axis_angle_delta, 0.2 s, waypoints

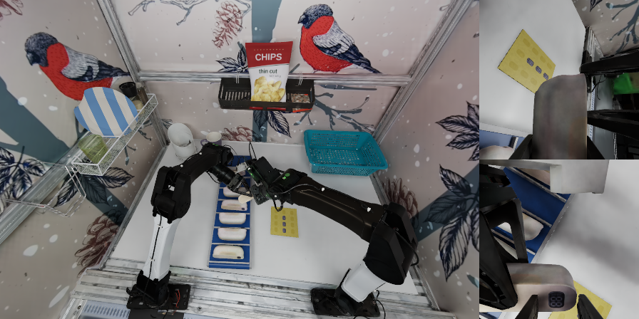R 325 -45 166, 55 14 -83, 45 -88 15, 32. L 327 4 136, -43 -78 -44, -56 -15 82, 38. Camera -102 9 802, 68 4 -73, 3 -100 -3

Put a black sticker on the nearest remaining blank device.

right position: -1.9 -0.9 1.0; rotation: 0.54 -0.75 -0.38 0.1; gripper: 3.2
left position: 0.0 0.0 0.0; rotation: -0.91 0.39 0.15 0.1; gripper: 2.6
